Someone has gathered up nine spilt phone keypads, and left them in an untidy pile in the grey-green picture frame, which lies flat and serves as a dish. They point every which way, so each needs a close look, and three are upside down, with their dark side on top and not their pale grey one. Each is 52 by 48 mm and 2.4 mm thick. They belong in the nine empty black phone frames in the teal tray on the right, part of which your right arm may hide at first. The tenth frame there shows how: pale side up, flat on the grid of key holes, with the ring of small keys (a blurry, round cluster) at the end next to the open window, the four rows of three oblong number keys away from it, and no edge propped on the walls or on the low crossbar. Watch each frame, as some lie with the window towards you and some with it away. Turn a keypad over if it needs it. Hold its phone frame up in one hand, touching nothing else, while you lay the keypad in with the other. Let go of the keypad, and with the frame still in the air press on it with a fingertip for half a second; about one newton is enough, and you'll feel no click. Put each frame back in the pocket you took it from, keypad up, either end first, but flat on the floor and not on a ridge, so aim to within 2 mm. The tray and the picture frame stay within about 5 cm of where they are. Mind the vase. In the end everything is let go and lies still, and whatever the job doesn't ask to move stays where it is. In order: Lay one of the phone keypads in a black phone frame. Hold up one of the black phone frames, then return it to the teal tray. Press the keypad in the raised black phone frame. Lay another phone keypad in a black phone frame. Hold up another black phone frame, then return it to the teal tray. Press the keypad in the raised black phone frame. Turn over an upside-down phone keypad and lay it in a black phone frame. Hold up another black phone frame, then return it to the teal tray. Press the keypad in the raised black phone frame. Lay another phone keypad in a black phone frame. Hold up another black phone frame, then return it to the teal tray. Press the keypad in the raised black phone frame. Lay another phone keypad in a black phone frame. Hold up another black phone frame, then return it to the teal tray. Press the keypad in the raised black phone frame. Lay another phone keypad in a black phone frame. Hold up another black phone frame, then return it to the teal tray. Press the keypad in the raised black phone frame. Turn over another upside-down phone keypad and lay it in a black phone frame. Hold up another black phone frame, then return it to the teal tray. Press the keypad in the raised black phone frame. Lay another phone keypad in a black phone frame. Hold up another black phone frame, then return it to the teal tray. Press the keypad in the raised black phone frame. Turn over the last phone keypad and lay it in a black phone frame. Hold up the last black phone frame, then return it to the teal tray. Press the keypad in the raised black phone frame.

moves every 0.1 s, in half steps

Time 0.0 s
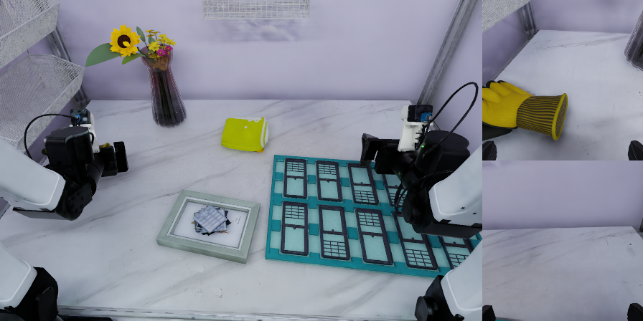C543 R575607389500515599600503500094 L410613388473536589596505527095

R499490495488502500500 L506488497492508502500
R496480491477502500500 L511478493482514503500
R491464479467504502500 L532464481474522506500
R488460472458504501500 L546456476468528507500
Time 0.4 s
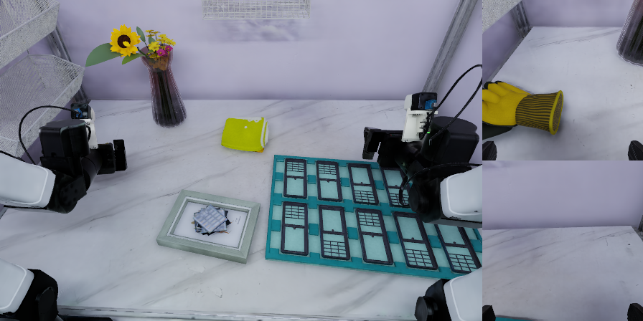C543 R574599387500520598600503499094 L412609387478541589597507521095

R485484454445504503500 L563476462460530509500
R484510440434506503500 L577500447453532510500
R485530441439506502500 L564518449456526509500
R485528434439506502500 L560518444457524510500
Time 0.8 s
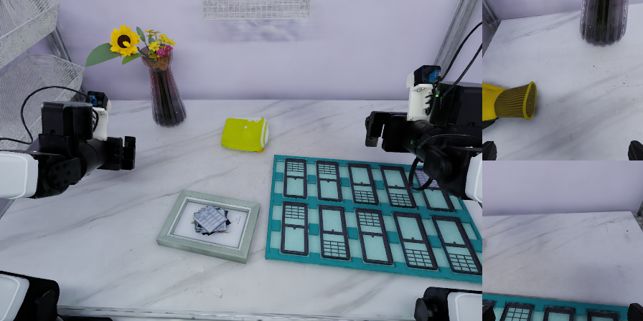C543 R571593382501540592600504498094 L423605382490555583599513504095

R486518428439508502500 L560510444459524511500
R488504436451508502500 L555498453467522509500
R486488432453508501500 L556490451468522507500
R486492425451508502500 L558494448466522508500
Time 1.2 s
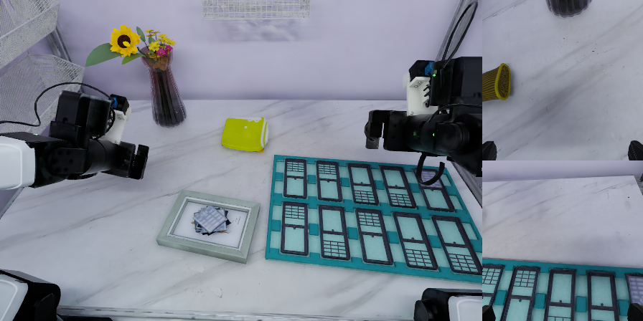C543 R568593373502560580600503496094 L433606375497568573598517488095

R488492433455508502500 L553494452470520508500
R488486429455508502500 L555494449468520507500
R488486421451510502500 L557502445466520508500
R489488431456508500500 L551502451469518505500
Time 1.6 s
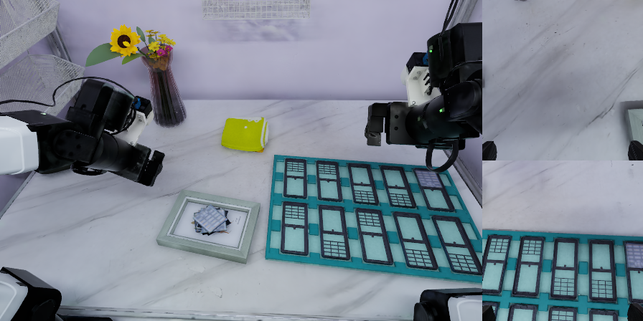C543 R565588365502574567600503494094 L443605369503578562594518472095

R489490434456510500500 L554504450466518506500
R495498433456510500500 L554504446466518508500
R496498442461508500500 L550502453469516505500
R499494449465508501500 L555502449469518505500
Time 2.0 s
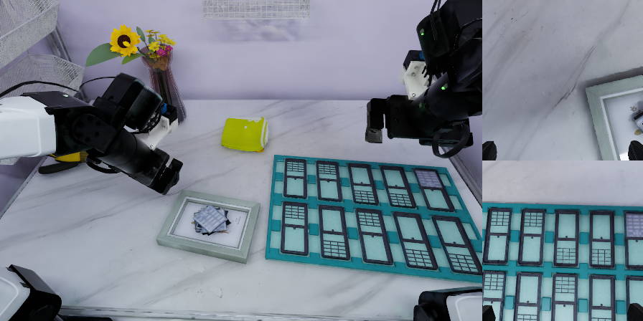C543 R563587358503585552600502491094 L453606363507587549590516459095

R499494453466508499500 L555504444466518506500
R497494461470506499500 L549502450469516505500
R498496471480506498500 L552502449469518505500
R502500476488504497500 L545504450468516507500
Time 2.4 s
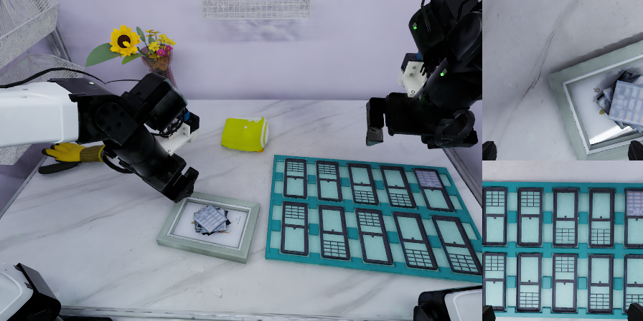C543 R562587354503591541599501489094 L462607357508593535584512448095

R505498484494504499500 L548504452468516507500
R504494489 L533502463476512505500
R504492493 L522502466479510504500
R504492493 L518500469481508505500
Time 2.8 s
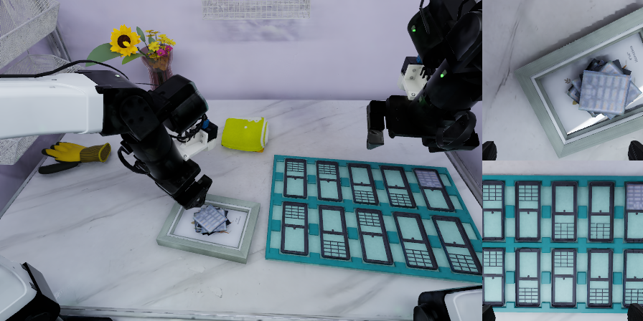C543 R562587353504592539599501489094 L468609352508597524580508440095

R503492495 L523500472481510505500
R504494498 L523498476482510503500
R501496498 L515498478485508503500
L512500479484510504500
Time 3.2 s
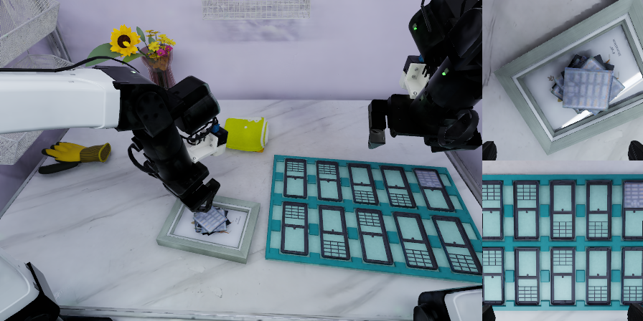C543 R563587352505592539599500488094 L472610350507598517577505437095

L512502479484512504500
L514504480481514505500
L511502481484514504500
L507498483486510504500
